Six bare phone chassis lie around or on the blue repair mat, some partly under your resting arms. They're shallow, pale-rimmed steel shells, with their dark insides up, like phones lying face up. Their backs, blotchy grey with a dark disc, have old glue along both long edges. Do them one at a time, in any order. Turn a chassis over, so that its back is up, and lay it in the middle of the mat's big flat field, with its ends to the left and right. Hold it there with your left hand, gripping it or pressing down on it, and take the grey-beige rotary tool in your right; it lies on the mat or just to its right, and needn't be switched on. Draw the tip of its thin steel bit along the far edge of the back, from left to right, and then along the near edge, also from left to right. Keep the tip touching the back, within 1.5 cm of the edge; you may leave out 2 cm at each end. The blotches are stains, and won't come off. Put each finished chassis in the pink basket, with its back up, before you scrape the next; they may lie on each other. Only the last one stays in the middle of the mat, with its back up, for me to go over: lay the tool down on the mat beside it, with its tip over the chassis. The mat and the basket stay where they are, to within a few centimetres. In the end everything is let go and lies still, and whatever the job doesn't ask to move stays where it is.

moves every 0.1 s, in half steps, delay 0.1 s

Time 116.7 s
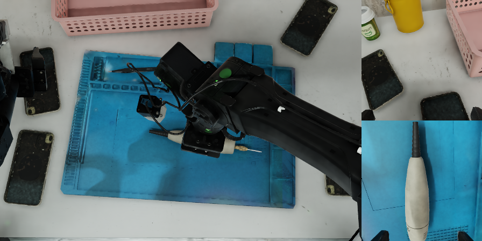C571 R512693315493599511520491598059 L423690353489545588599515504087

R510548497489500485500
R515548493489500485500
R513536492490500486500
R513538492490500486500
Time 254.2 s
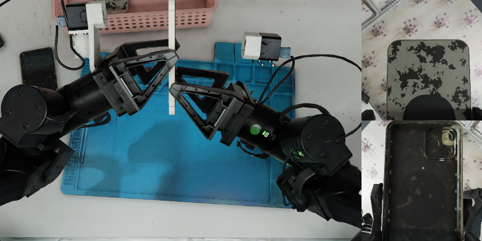C571 R500634313412470538501577563070 L501628322587469539500422438086

L500494500
hold
hold
hold
L500500500498500499460
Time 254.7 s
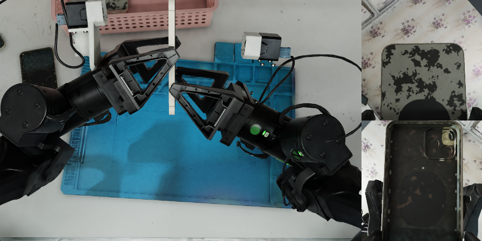C571 R500634313412470538501577563070 L502627322587468539500422437086

L500500500498500499460
L500500500498500499460
L500500500498500499460
L500500500498500499460
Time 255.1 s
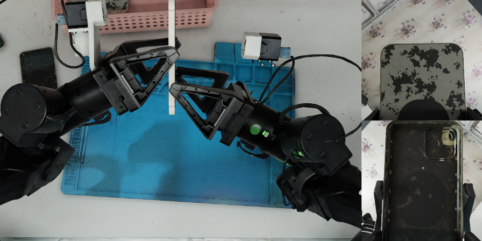C571 R500634313412470538501577563070 L502627322587468539500422437070

R500498500500500500517
R500498500500500500517
R500498500500500500515
hold
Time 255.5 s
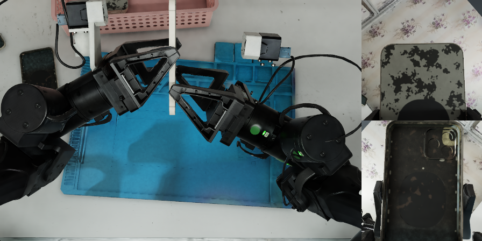C571 R500634313412470538501577563086 L502627322587468539499422438070

hold
hold
R514498500 L474516499506504509490
R527498500 L448532497510508517490
R526500499 L450532494510508517490
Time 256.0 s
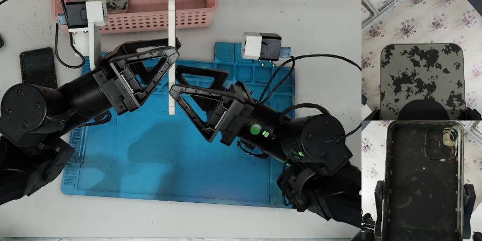C571 R501633313412469537501577564086 L499629323587470539501422438070

R541506497 L468544480516516526490
R553510498 L490552466522526535490
R572512499497498493473 L500570466525530545490
R576512497500496490473 L504580471525528547490
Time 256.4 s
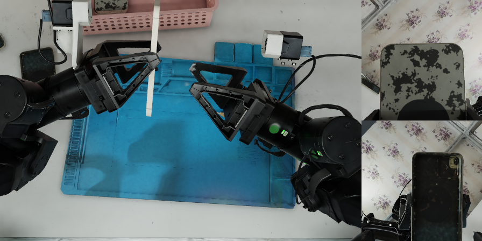C571 R510633314413469539502575566074 L495635323593479531507427432070

R562522495503492482485 L512584469526530550490
R548536495500488476500 L514584473527530551490
R531542495501486471500 L512580479528530550490
R521544495502488470500 L510584480528530550490
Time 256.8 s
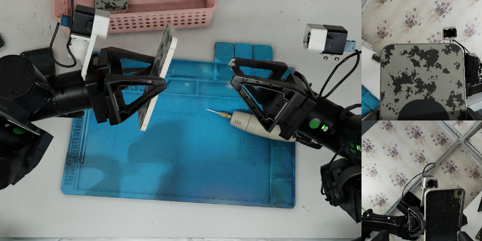C571 R522633316411473538508572569059 L497645320598499519514438423070

R513540495506488467500 L510590480526530550490
R514536498508490469500 L506594477523530551490
R516528502510492468500 L506596475523530551490
R518522503512492469500 L505596469523532551490
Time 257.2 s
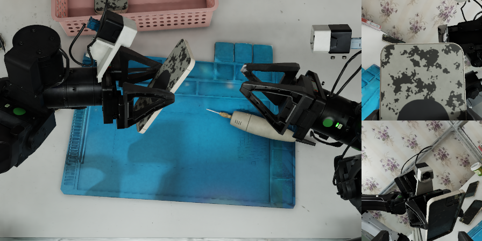C571 R525638316407485534516567573059 L499656320597521510519452414070

R519522504512494469500 L506594467521532549490
R519526504510494468500 L503592468523530551490
R519528504510494468500 L501590471523530551490
R519530504509494470500 L500588473523530551490
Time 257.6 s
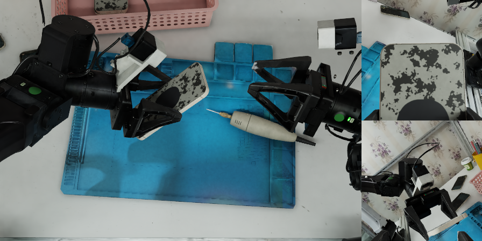C571 R528640317405496532524558578059 L502669318590543501517467407070

R520532502509494470500 L497586476521528549490
R522532501509494470500 L495586477521528549490
R522530501509494470500 L495584477521528549490
R523532499509494470500 L495580479522528548490
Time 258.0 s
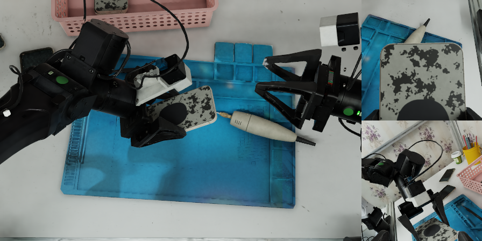C571 R532642319405507532531547583059 L504681315577564496511481402070

R521536498505494472500 L493586483521526547490
R521540498503494472500 L490594486520524544490
R515536493500494480500 L488578489516518536490
R515530493500494480500 L487578494512516531490
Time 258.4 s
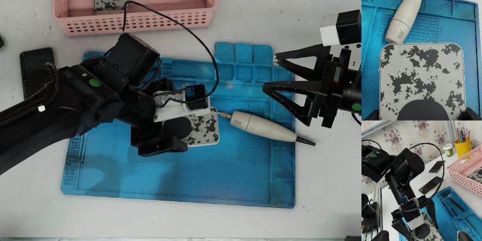C571 R535645321407518531536537586059 L504695313560580496502493400070

R517528493502496480500 L489580495511516525490
R517522497501496481500 L491576496509514521490
R520524497503498478500 L492568494507512515490
R521528498505498476500 L491558491503508510490
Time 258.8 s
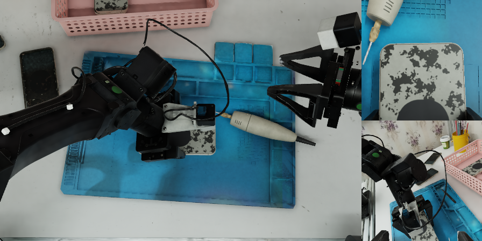C571 R538648321408525530537529588059 L504705314551586498497499400070

R524528500504498473500 L490542490501506506490
R527530500505496472500 L490530486498506503490
R527530500505496472500 L492516484496506502490
R527530497505496472500 L493512483496506502490
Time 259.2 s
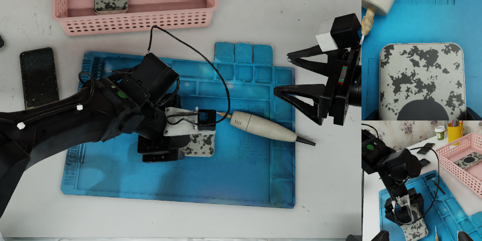C571 R541651323412535532540518590059 L504709315550587500497502400070

R526530494505496472500 L490514480493504503514
R525528496506496470500 L490514480493504503513
R525526496504498473500 L488482482492500501512
R522524496502498477500 L492448487488498499500
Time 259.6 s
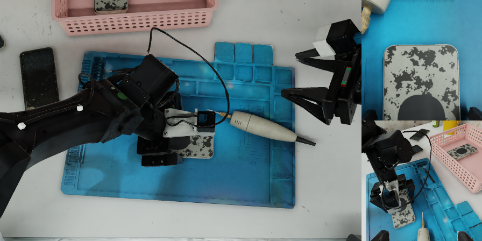C571 R545654324417545534540505592059 L503710314549587499496501400082

R522522496501498478500 L493418490488494496500
R521522498501498478500 L494408498483482490500
R523522499505498476500 L490414500474470484500
R523530499504498473500 L480436500464460484500
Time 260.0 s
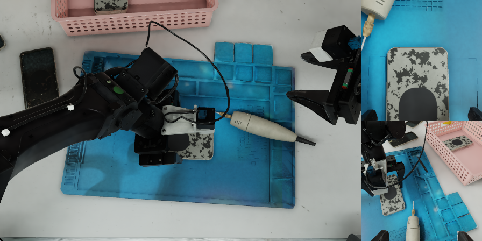C571 R548656324422552535539497592059 L503702313550587497498497400082

R522536501504498473500 L478446499457456484500
R513552502504498473500 L481446499458454483500
R504566501504498473500 L484440498458454480500
R491584499503500478500 L486438500459454478500
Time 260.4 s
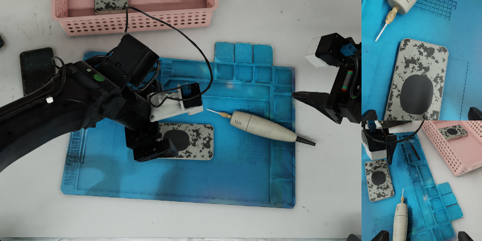C571 R551662326430560539538485591059 L498697315556582494520479404082

R478586499503500482500 L483444496459454478500
R472578502504500488500 L480456493458454480460
R470568508503504492500 L480468490455454480460
R466566510501506498500 L482478497458454480460
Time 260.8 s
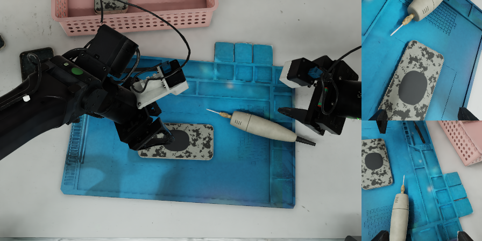C571 R546676325435566538533480592059 L495692315564577493538460417043

R464568509500506500500 L486482500459456478460
R474550509497506500500 L493480503471466482466
R479544509496506502500 L495478507474468481489
R479538509498506503500 L495478507477468481500
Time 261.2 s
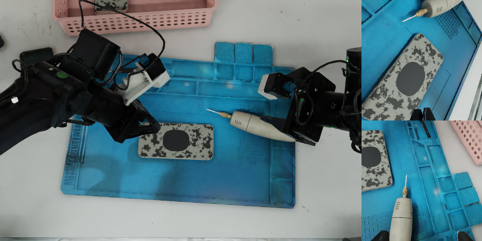C571 R542684326435566539533478592059 L493694315569572493550445433000

R479542502495506504500 L493480507478470482500
R480542498493504503500 L490484507474466481500
R483534500493504503500 L490482510474464481500
R488526499493504503500 L493480510478470482500
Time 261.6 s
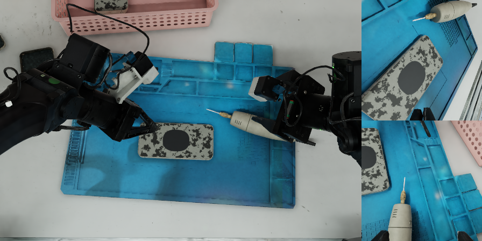C571 R538689327435565540533477591059 L490695315573568495557435449000

R493520495492504501500 L493480510478470482500
R497516493492504501500 L494478513480470480500
R497516490492504501500 L491480509480472483500
R496516488490502500500 L492482511480470483500
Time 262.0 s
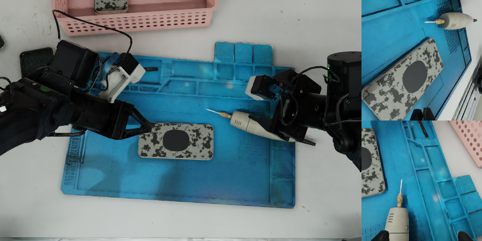C571 R538689328436564542535476591059 L488696316577564499560428465000

R498518486490502500500 L492482511478470482500
R498514489490502500500 L491482513478470482500
R500512490492502501500 L495480511486478485500
R500508493494500501500 L500474510494486488500
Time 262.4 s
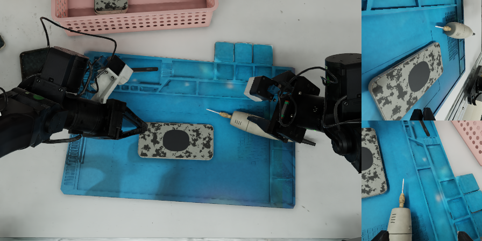C571 R538691327436565541536478591059 L486698317579561503560422481000

R500506493 L501474508498492489500
R501504496 L503474507501496491500
R501502496 L499478504500498493500
L499480502500498493500
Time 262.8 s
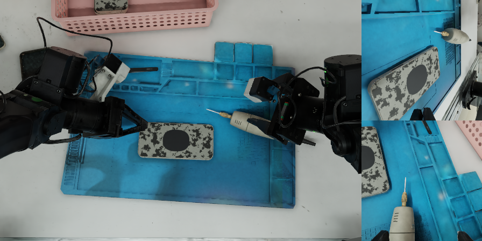C571 R538692327436566540536480591059 L487696317580559504559421483000

L499484502
L500490500
hold
hold
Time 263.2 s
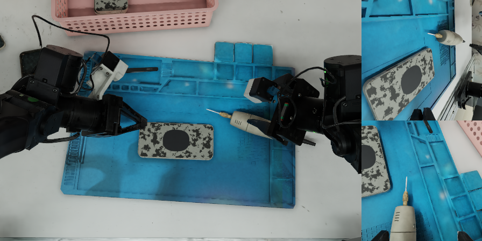C571 R538692326436566539536480591059 L487694318582557505557419484000

hold
hold
R499524494491500499500 L498526499493498503500
R500548490481500496500 L497550498489494505500
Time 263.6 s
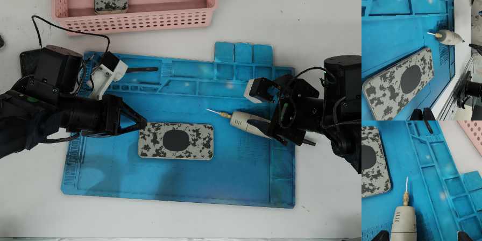C571 R538692326436566539535481592059 L487694318582557505557419484000

R501546491481500496500 L497552498488496506500
R503546490481500496500 L493556495485496507500
R501538491485502497500 L496548499488496506500
R503540492485502497500 L495548497488496506500
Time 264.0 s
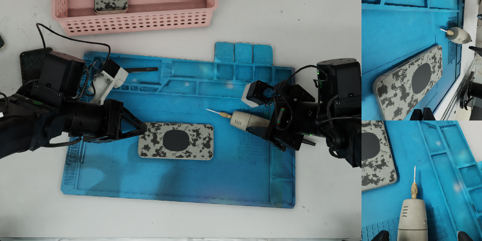C571 R538700324437571531535491593059 L486701317581558503558419489000

R502536494487502498500 L495546494487498508500
R501524498491502499500 L495538497490498507500
R500520500494502498500 L497532498491498506500
R500516503494502498500 L496532499491498506500
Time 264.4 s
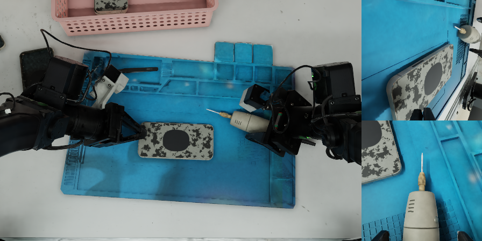C571 R538705322438574526535497594059 L486705316580559500559420494000

R500518503494502498500 L496532499491498506500
R500518503494502498500 L496534499490500507500
R499516504494502498500 L497532500491500506500
R500514507 L499528502493500507500
